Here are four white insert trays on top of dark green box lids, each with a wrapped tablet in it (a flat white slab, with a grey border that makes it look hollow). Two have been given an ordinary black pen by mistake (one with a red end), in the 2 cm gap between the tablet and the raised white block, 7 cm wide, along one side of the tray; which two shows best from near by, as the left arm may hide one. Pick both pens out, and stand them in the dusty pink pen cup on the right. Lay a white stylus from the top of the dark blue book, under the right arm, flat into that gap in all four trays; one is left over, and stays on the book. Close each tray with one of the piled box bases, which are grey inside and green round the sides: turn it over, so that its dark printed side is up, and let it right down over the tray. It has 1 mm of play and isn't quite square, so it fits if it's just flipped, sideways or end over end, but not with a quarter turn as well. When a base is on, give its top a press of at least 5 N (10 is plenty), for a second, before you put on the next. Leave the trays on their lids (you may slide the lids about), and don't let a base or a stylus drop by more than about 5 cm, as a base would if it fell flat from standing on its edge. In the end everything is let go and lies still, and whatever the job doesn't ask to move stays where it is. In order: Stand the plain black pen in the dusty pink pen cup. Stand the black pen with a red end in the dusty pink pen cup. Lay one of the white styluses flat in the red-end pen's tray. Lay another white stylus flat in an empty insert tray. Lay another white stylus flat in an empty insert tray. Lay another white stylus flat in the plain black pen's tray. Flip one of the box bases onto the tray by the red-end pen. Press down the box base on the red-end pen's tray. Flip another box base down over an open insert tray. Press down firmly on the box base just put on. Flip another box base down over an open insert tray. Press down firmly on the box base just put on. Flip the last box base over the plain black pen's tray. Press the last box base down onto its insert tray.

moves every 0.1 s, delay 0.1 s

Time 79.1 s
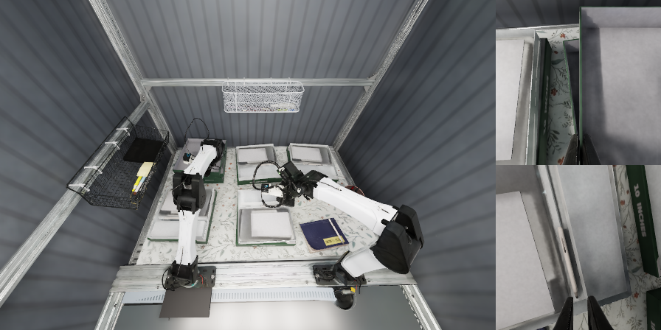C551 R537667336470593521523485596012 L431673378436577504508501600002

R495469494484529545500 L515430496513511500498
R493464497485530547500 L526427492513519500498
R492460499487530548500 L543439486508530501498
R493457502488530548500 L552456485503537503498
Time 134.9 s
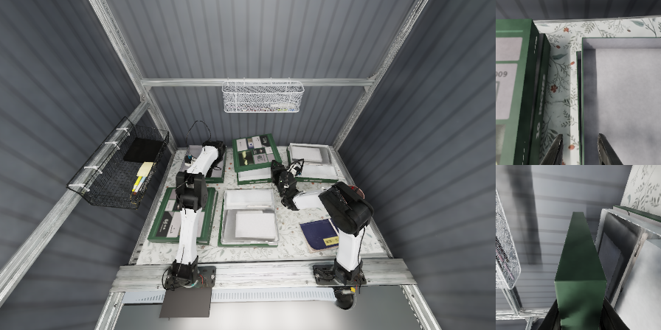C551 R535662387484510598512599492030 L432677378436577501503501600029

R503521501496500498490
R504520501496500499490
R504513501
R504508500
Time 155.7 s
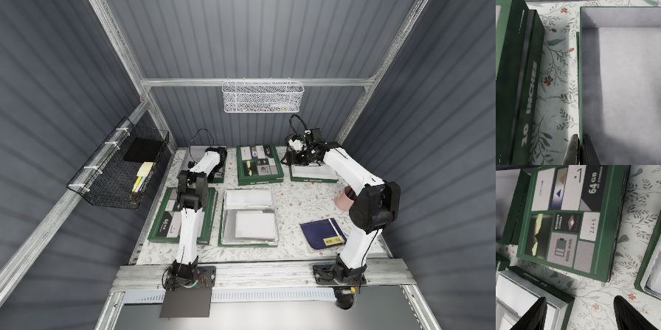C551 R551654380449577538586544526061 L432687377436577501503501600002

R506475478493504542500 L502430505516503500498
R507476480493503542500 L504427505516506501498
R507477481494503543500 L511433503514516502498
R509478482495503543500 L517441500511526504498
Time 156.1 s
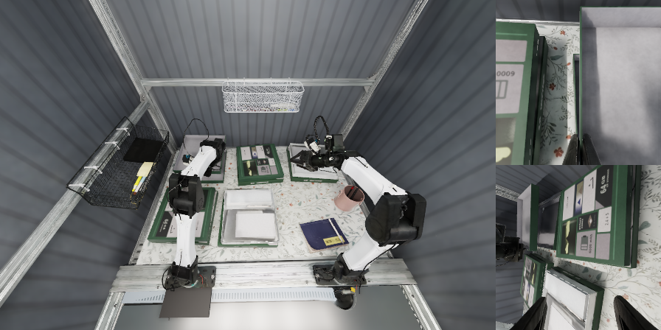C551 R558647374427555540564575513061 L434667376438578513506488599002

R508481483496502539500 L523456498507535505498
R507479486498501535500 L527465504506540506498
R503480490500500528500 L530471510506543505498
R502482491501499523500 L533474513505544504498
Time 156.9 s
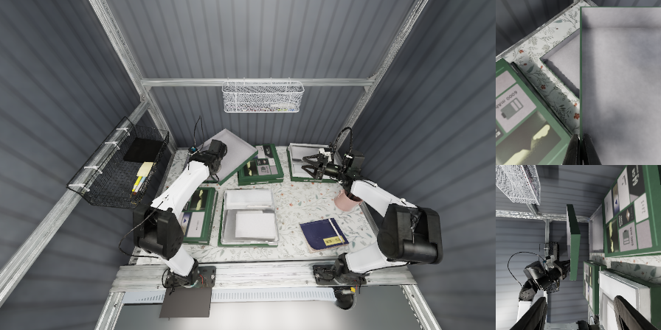C551 R565639367412514546516599501061 L449650366462577552577495563002

R500496495501499509500 L543474532506548501498
R499497495501499508500 L544475536506548501498
R498498496500499508500 L545475538506548501498
R497500498500500508500 L545471542507548500498
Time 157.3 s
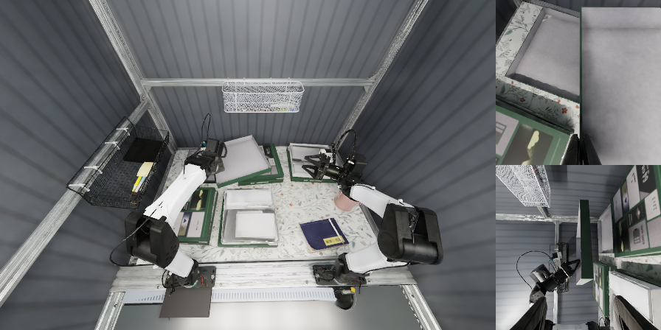C551 R565637366412507547508600500061 L458648369484579559596498529002

R491502501500500507500 L543470545508548499498
R485504505499500506500 L543475544507548499498
R480508510499500504500 L539481537505544500498
R476513513498500503500 L537484531504540500498
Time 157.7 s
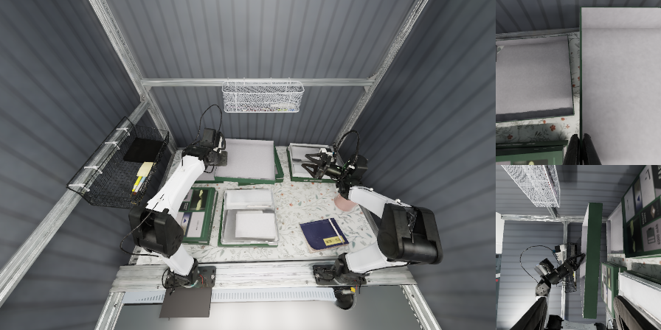C551 R563633366412501547502600502061 L468642377509579560599500486002

R481514514 L530486524504532499498
R487512514 L524488520505525498498
R493508512 L517491516505516497498
R496507510 L512492515505510496498
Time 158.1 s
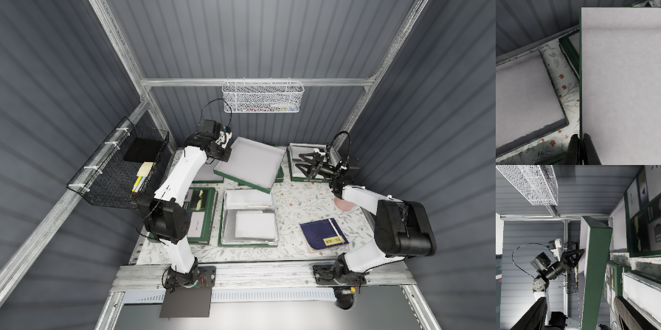C551 R557634368411500546500600499061 L475640381524581554590501457002

R497509508 L509492516505506495498
R497510507 L508491517506504495498
R497510506 L508491519507503495498
R497509505 L507491519507503495498
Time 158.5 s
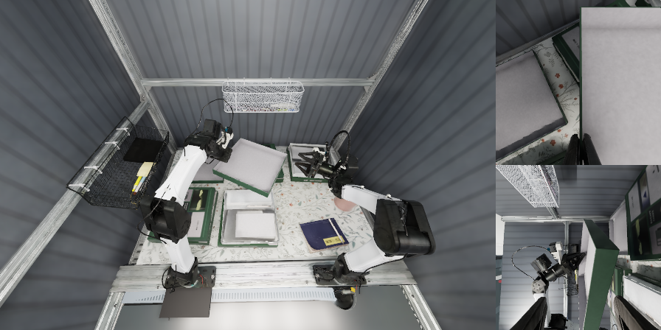C551 R557636369412500547500600499061 L475640380526582552589501454002

R499505503 L507491518507502495498
L505491515506502496498
L504492510505501497498
L503494506504501498498
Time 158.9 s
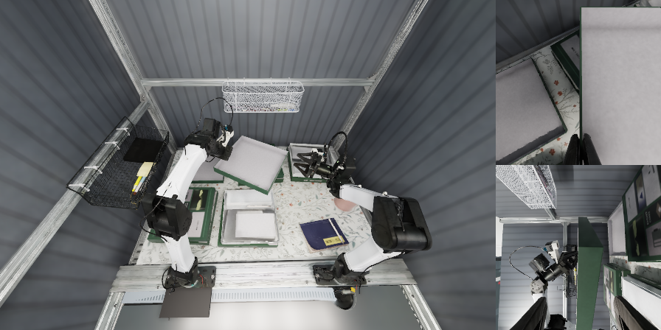C551 R556637370412500547500600499061 L477639384530578555588499453002

L501497503
hold
L499501499
L499502498
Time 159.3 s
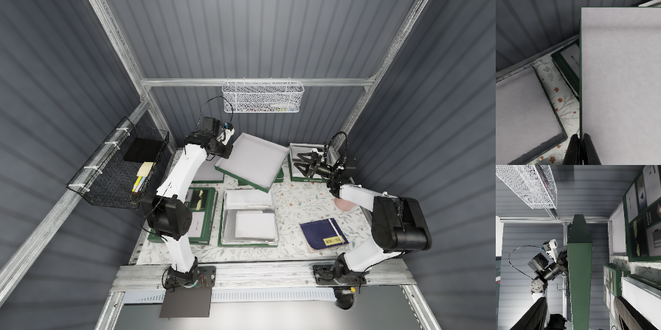C551 R556637370412500547500600500061 L477638386531576556588500452002

L499502498
L499502498
L499502498
L499502498
L499502498
L499502498
R488500503 L499502498
R477500508 L499501498
R467500513500501500500
R464501516
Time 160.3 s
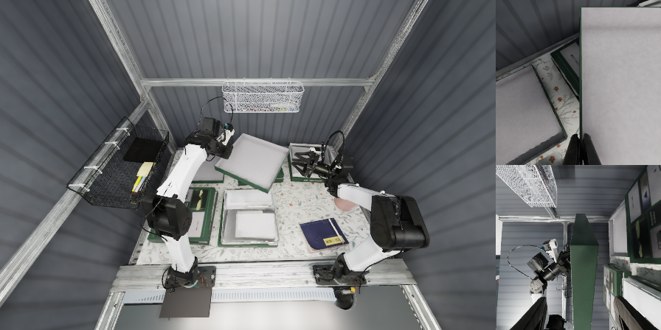C551 R552636371411500546500600501061 L477638385531577556588499452002

R473502516500503500500
R482502515499504500500
R493502510499504500500
R498501506499503500500
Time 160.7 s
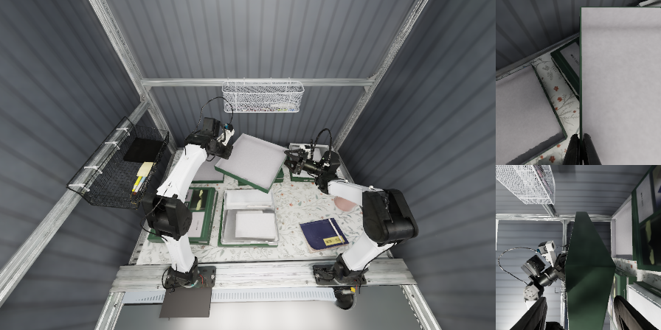C551 R542636375411499546500600501061 L477638385531577556588499452002

R500501503
R500501502
R499502501
R499502501
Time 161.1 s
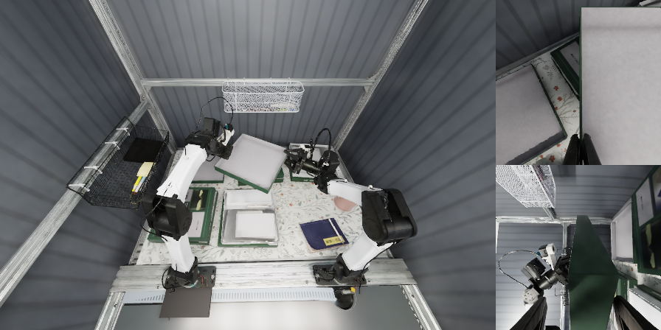C551 R542636376412499548500600501061 L477639385531577556588499452002

R499502501
R499502500
hold
hold
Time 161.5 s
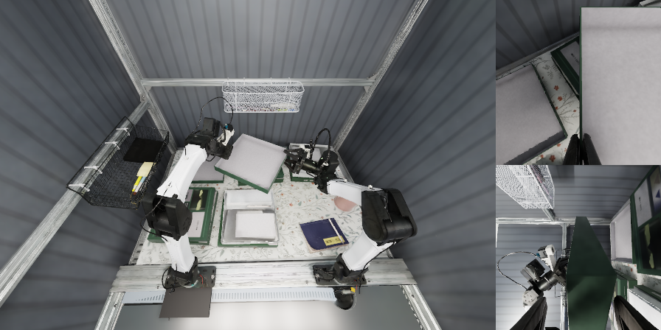C551 R542637376412500548500600500061 L477639385531577556588500452002

hold
hold
hold
hold
hold
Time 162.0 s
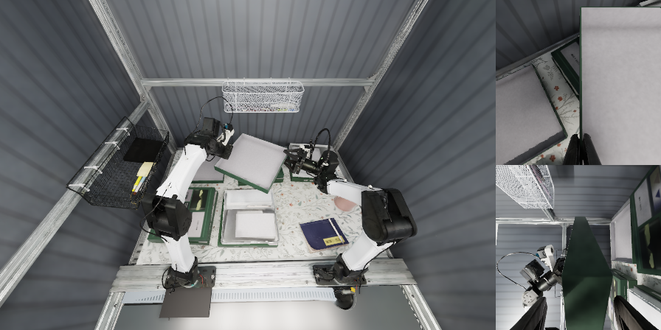C551 R542637376412500548500600500061 L477638385531577556588500452002

R500500500500500500460
R500500500500500500460
R500500500500500500460
R500499499500500500470
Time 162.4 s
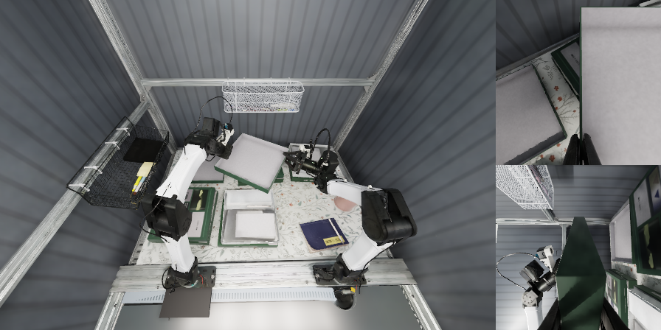C551 R542637376413500548500600500030 L477638385531577556588499452002

R500499499500500500471
R500499499500500500471
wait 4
L500501500500500501528
L500501500500500501528
L500501500500500501520
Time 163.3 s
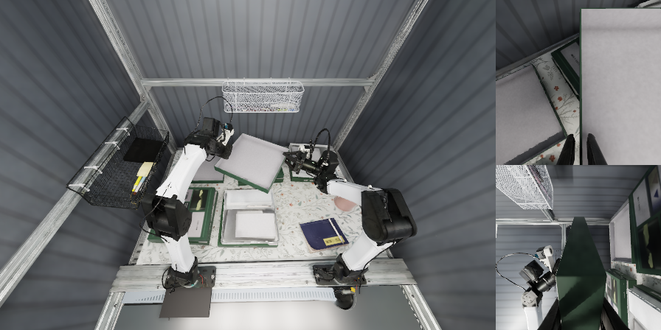C551 R542637376412501548500600499030 L477638385531577556588499452019

R500497500
R500496500
R500496500
R500496500 L500490500
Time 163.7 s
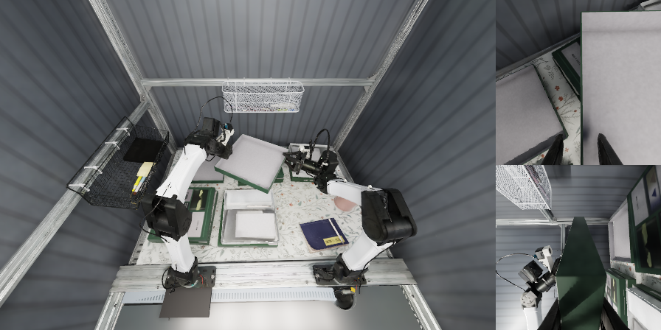C551 R542638376412501548501600499030 L477638385530577556588500452029

R500497500 L500480500
R500497500 L493470499
R500497500 L486471500
R500497500 L474492497495500501500
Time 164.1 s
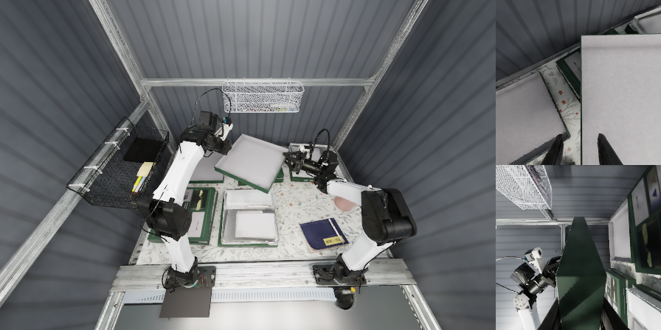C551 R542638376412501548501600499030 L476624385531573562588503453029

R500498500 L463510496491500501500
R504494498506501497490 L451525492490492500500
R507489497511503493490 L445527489492486499500
R513481494521506486490 L445530484495474498500
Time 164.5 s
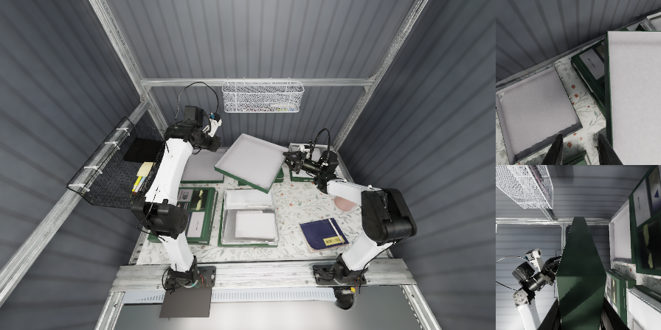C551 R542637376413500548501600502030 L463626383526576559591502458029

R519473491529509480490 L446523486500464498500
R523470488535512474490 L447518491504456498500
R527473488537514470490 L446517496506451499500
R527482488537516466490 L447524500506447499500
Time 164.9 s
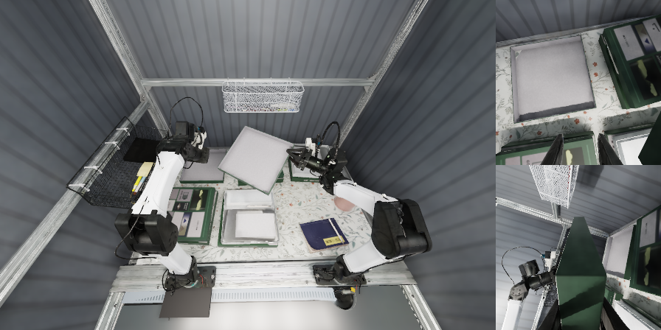C551 R546626373416499554519593531030 L447636375507580560599500488029

R526489488535517463490 L449530500505445499500
R524496487533518461490 L458536502505444499500
R523498487531519459490 L468539504505444500500
R522500486530520458490 L480548508504444501500
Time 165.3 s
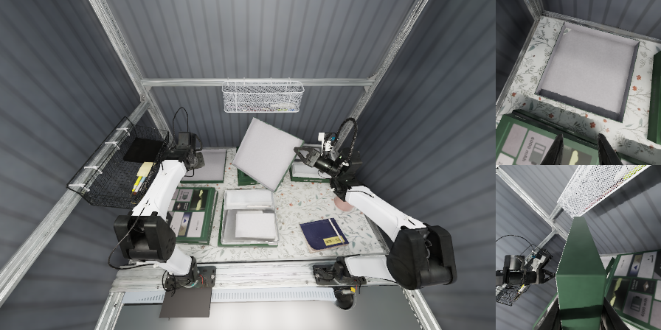C551 R552617368425500567551563558030 L434645373477579557593501537029

R522501486530520457490 L490561509502444501500
R519508489528520455490 L493566507501444501500
R517513492526520454490 L493560504502443502500
R517523498523520452490 L492552500503445503500
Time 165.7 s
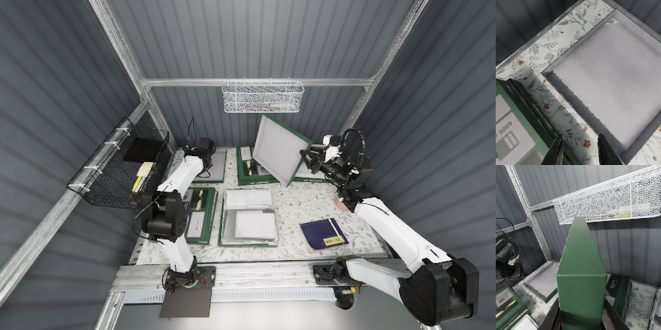C551 R557613362441501581580511558030 L434666377451580535559501581029

R517528501521521450490 L492549496502448504500
R518532504520521448490 L493543490500455504500
R518532505520521448490 L493539486497461505500
R521532509519521447490 L494529483496471505500
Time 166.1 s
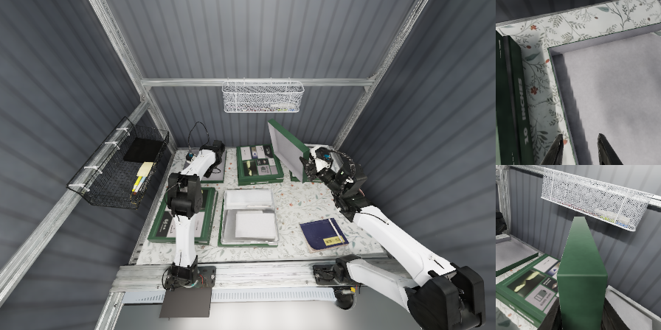C551 R559622361455508589584468545030 L434678382442579517523496597029

R524529513519521447490 L494522482494478505500
R529532521517521446490 L494515481493486505500
R533539528514522446490 L494511484493492505500
R536546533510522446490 L495510485492495505500
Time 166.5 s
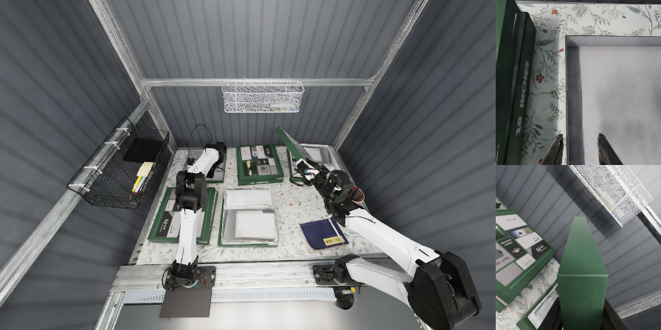C551 R565637366479512597557421522030 L434682381440579506502494600029

R537546535509521447490 L495511487492497505500
R537538536508518456490 L495511488492498505500
R536531536508515464490 L495512488492498505500
R533520534508511479490 L496510490493499504500
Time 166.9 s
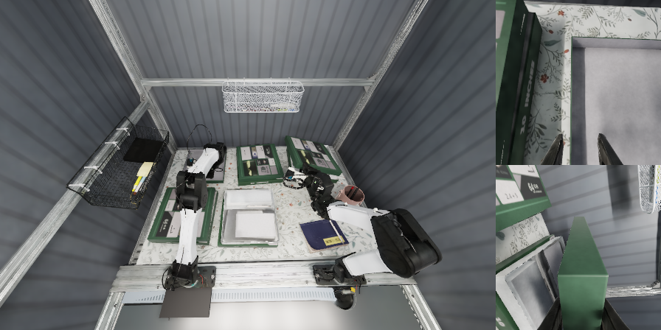C551 R573658377501517599517403516030 L433683379438579503500496600029

R527509534509508490490 L497506493495500503500
R518496529510504497490 L499500496498500502500
R514492524509503500490 L500497499
R510492515506502500490
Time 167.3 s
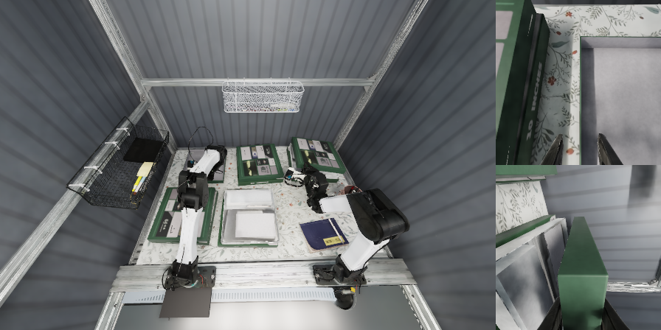C551 R580664385509513599511401512030 L433685377436577499499501600029

R505494509504500500490
R502496505503499499490
R502497505
R502498505
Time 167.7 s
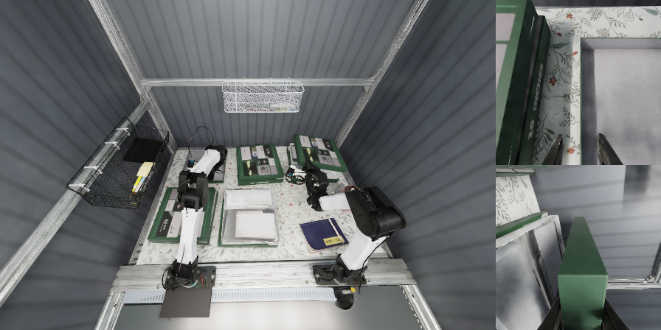C551 R581662386509511599512401509030 L433685377436577499499500600029

R502499504
R502500504
R501499502
R500499502
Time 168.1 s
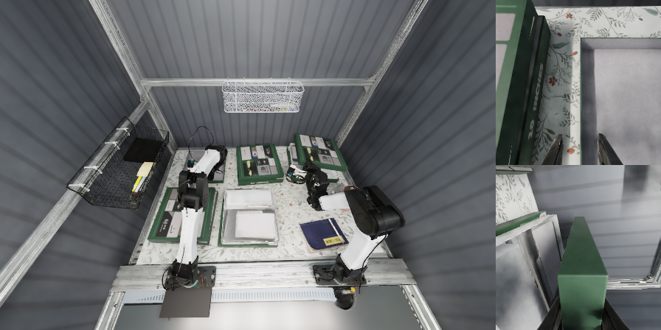C551 R581662387509510599511401509030 L433685377436577499499500600029

hold
hold
hold
hold
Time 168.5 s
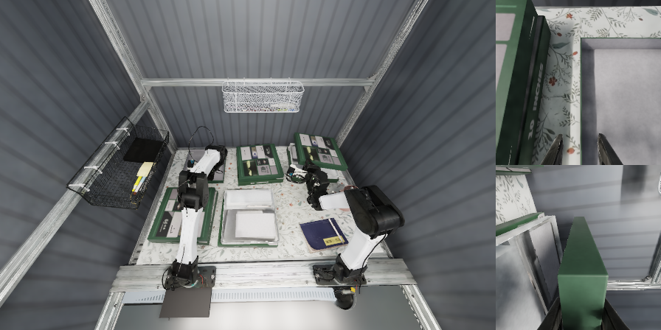C551 R581662388509509599511401508030 L433685377436577499499500600029

hold
R504505501498500500490
R507509503497499498490
R506515503496498499490
R502520502495498499490
R496520501496498500490
R494517500497498500490
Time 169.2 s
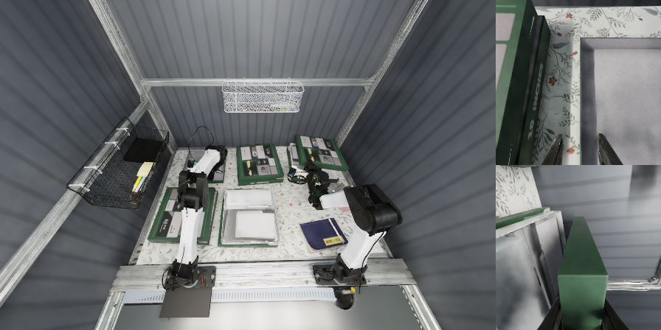C551 R584666389508512599510401511030 L433685377436577499499500600029

R494510500
R495505500
R496500500
R497499500
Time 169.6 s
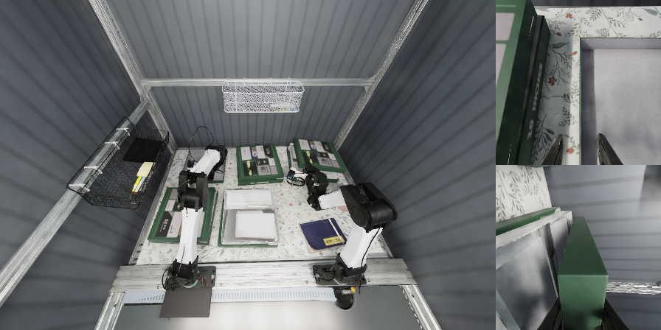C551 R584670389508515599509401514030 L433685377436577499499500600029

R497499500
R496499500
R497500500
R497500499
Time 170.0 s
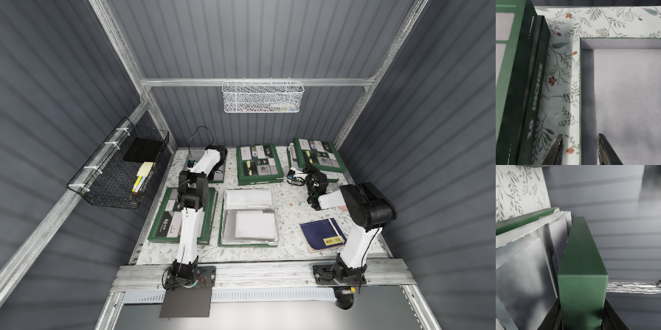C551 R583670389508514599509401513030 L433685377436577499499500600029

R497500499
R497500499
R497500499
hold
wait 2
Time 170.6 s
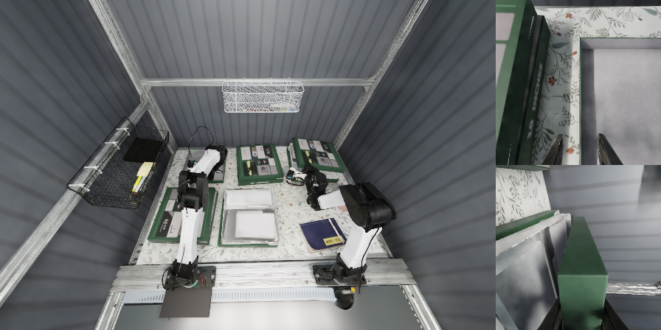C551 R582670389507514599509401513030 L433685377436577499499500600029

hold
R495500499499499501490
R489500499500498501490
R486500499500497501490
R487500499500497501490
R492501500
R493502500
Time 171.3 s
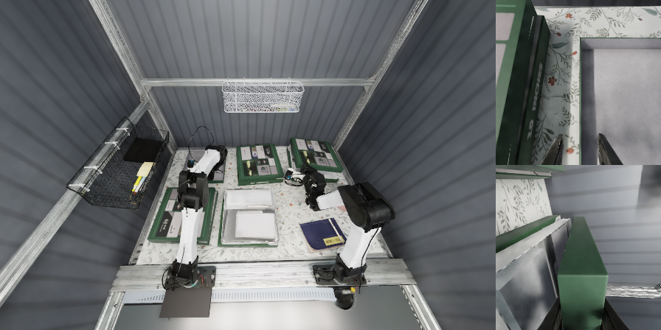C551 R580670389505514599510401513030 L433685377436577499499500600029

R492504499500498499490
R492507499500498497490
R492509499500497495490
R491510499499497494490
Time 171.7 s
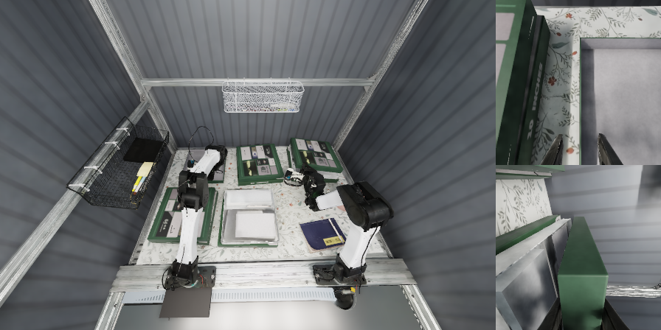C551 R579671389506513599509401513030 L433685377436577499499500600029

R492510498499497495490
R492509498499497495490
R492509498499497496490
R493509497498497496490
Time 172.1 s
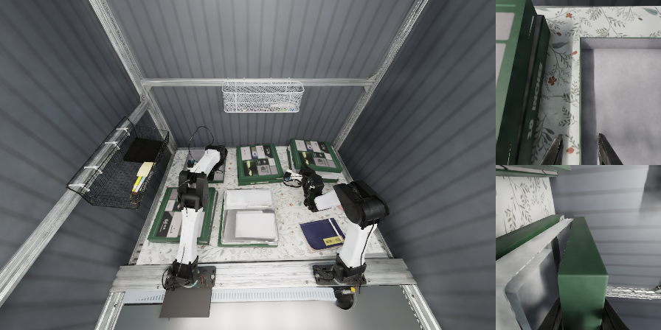C551 R579673389506513599505401513030 L433685377436577499499500600029

R494508496498498497490
R494507495498499497490
R494508493498499498490
R494508490498499498490
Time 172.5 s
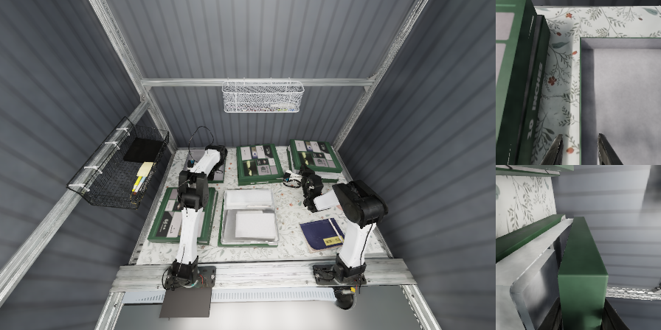C551 R578673388507513599504401513030 L433685377436577499499500600029

R495508488498499498490
R496509486498499498490
R496510488
R497510490499499498490
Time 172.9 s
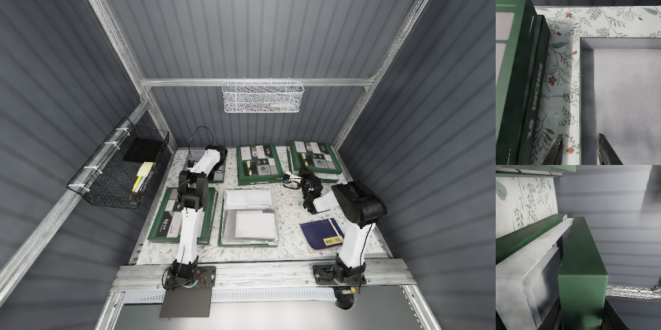C551 R578675386507513599503401513030 L433685377436577499499500600029

R498511491
R498512491500498499490
R498511492
R498510493
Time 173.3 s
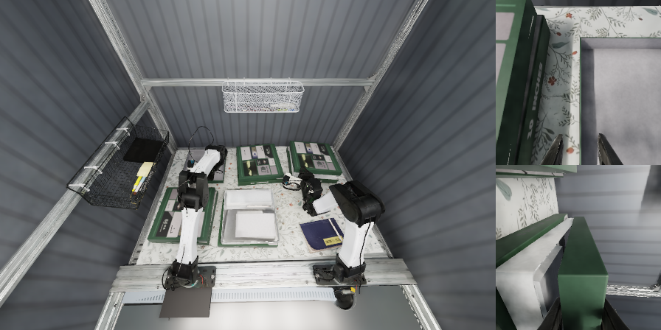C551 R578675385507511599503401511030 L433685377436577499499500600029

R498509494498499498490
R498508494497499498490
R498508494497499498490
R498508494497499498490
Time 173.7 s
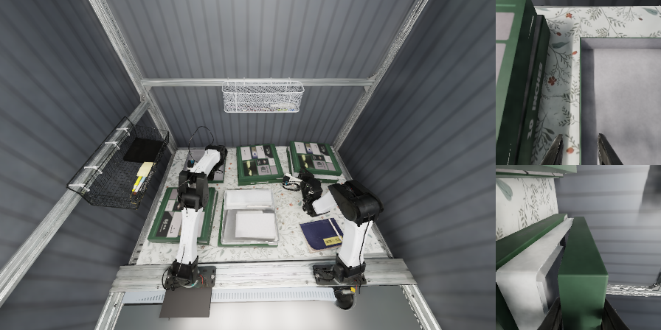C551 R578676385507511599503401511030 L433685377436577499499500600029

R498508495497499498490
R498507496497499499490
R499507497497499499490
R499507498497499499490
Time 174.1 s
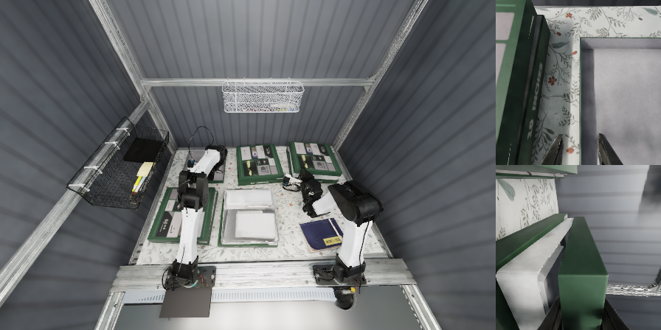C551 R578676384507510599502401510030 L433685377436577499499500600029

R499507499497499499490
R499507499
R499507499
R499506499
R499506499
R499506499
R499506499
R499506499
R499506499
R499506499
R499505499
R499505499
R499505499
R499504499
R499503499
R499503499
R499503499
R499503499
R499503499
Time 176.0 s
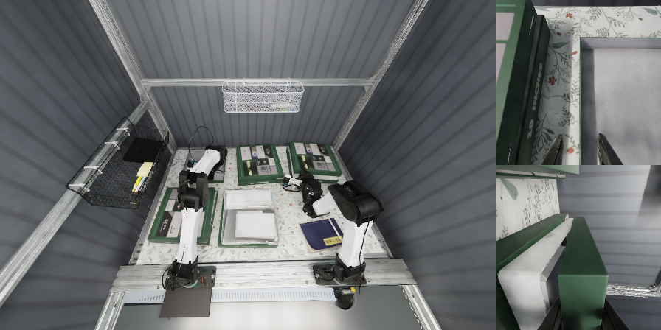C551 R577676384506511599501401511030 L433685377436577499499500600029

R499503499
R500503500
R500503500
R500503500
R500503500
R500502500
R500502500
R500502500
R500502500
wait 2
R499502498500500501514
R498502496500500501507
R497502494500500501506
R497501492
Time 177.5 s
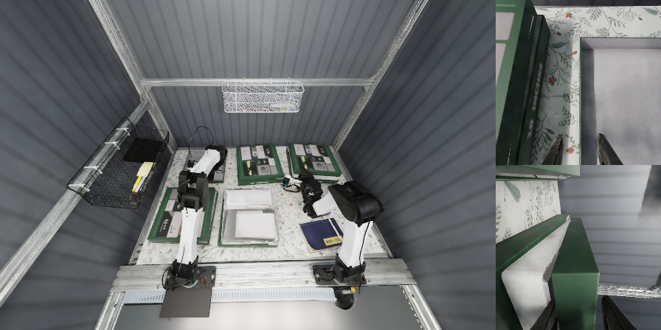C551 R577677383505512599502401512038 L433685377436577499499500600029

R497501491
R497501490
R497501491500502498500
R498500490500502497500
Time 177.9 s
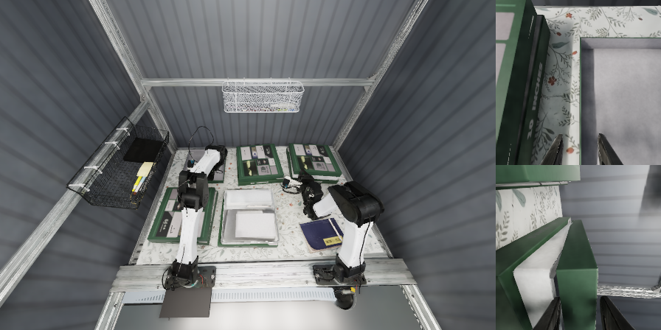C551 R576677381504512599504401512036 L433685377436577499499500600029

R498499490500503497500
R500492492502503497500
R506456505512506499500
R510433510516507500500
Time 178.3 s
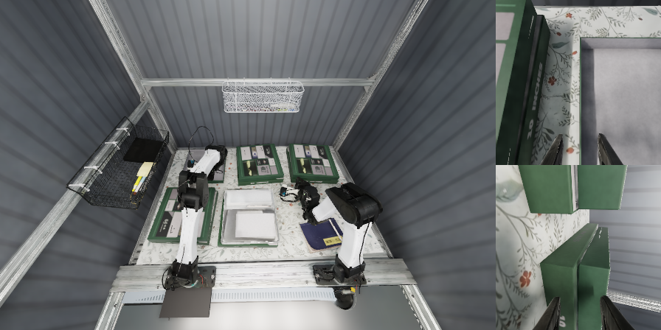C551 R572689374500529596499404529036 L433685377436577499499500600029

R511412513518509502500
R511401513518510503500
R517416516511516510500
R523433520505522515500
